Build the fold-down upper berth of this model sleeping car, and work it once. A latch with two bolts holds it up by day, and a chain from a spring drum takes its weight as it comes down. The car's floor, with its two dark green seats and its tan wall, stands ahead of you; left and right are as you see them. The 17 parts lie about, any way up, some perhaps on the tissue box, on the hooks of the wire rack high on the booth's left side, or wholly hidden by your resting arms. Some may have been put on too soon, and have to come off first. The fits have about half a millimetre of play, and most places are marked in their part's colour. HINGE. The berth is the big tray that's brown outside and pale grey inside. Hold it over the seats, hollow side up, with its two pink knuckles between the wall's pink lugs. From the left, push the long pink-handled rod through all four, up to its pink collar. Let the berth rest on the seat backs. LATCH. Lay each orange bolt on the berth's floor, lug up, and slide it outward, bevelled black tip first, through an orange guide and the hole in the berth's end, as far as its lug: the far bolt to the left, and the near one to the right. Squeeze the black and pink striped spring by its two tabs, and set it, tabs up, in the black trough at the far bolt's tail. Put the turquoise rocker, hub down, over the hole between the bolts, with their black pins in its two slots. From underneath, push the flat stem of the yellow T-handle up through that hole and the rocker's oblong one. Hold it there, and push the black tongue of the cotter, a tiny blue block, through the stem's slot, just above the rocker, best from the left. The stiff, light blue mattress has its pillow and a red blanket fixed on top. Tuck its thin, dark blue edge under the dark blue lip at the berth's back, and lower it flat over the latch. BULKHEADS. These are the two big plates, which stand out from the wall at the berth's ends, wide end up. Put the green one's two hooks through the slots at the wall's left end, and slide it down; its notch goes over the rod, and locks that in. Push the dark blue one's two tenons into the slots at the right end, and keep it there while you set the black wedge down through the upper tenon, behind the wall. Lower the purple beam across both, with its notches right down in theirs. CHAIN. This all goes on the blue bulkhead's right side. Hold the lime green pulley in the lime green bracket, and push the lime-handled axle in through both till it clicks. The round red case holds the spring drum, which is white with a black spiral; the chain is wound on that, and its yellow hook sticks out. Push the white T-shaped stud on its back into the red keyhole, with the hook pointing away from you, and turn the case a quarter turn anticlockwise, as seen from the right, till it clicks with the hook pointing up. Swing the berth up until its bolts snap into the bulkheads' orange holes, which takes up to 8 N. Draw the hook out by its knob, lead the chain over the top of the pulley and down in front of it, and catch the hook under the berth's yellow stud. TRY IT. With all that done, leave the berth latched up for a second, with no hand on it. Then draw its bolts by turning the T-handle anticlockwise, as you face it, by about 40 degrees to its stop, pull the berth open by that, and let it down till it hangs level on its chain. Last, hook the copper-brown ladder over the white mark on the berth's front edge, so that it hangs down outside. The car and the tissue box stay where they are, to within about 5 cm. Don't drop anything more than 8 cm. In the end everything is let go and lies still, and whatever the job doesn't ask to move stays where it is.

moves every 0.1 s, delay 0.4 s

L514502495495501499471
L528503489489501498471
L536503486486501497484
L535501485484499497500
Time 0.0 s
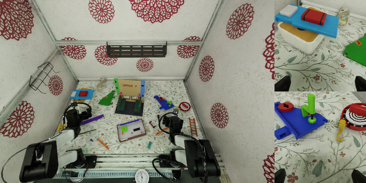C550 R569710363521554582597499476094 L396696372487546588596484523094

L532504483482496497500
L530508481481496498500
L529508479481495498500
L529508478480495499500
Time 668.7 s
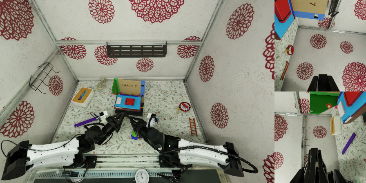C550 R490654331432514572512599493040 L480653340563497577489401505014

R496493501502498502500
R498494500502498501500
R499493500502498502500
R499493500502498501500
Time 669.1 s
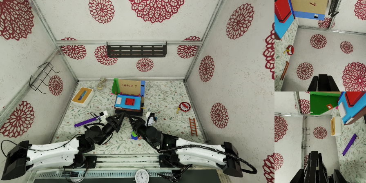C550 R489654333432514572512599493041 L480653340563497577489401505014

R499494500
R499494500
R499495499
R500497500
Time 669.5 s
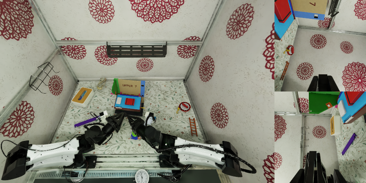C550 R488654333431514571513599493041 L480653340563497577489401505014

hold
hold
hold
hold
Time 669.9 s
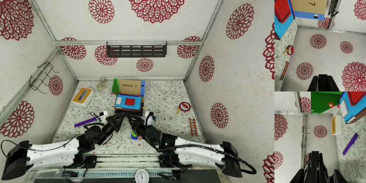C550 R488653333430513571513599494041 L480652340563497577489401505014

R500501500500501500460
R500501500500501500460
R500501500500500500481
R500503500500500499493
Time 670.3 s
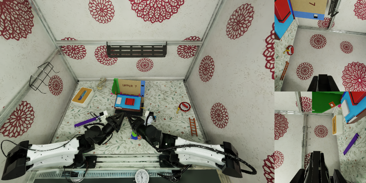C550 R488653333430512571512599495041 L480652340563497577489401505014

R500503500500500499493
R500503500500500499493
R500503500
R500503500
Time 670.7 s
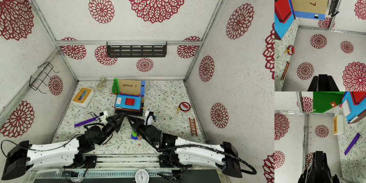C550 R487652333430511570511599495008 L480653340563497577490401505013

R500503500
R500503500
R500503499
R500503500
R500503500
R501503500
R500503500
R500503500
R501503500
R501503500
R501503501
R501503501
R501503500
R500503500
R500503500
R501503501
R501503500
R501503500
R500503500
R501503500
R501502500
R500502500
R501502501
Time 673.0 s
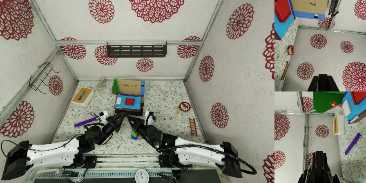C550 R487652333430511570511599495008 L480653340563497577490401505013

R501502501 L500499500500500500522
R501502500 L500499500500500500522
L500499500500500500518
R499493500500500503493
R499493501499500503493
R499493500499500503493 L500498500
R499493500499500503493 L495499493
R499493499499500503493 L490499488
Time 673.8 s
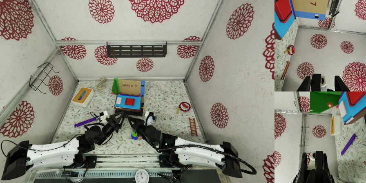C550 R488654333431514571515599495008 L480653340564498577490401505034

R499493500500500503493 L487499484
R499496500 L489503489
R499496500 L491513493498498504500
R499495500 L492522496497497507500
R499495500 L493524494497498508500
R499495500 L492522494498498507500
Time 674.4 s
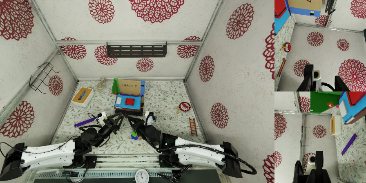C550 R488654333431514571514599495008 L478648336565492576485401503035

R499495500 L492520495498498506500
R500495500 L493520495498498507500
R500496500 L494520496498498507500
R500498500 L496520498498498507500
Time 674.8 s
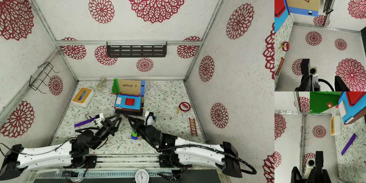C550 R488654333431514571514599494008 L475648333565492576484401503035

L497521500498498507500
L498520501498498507500
L500520501498498507500
L500519500498499507500
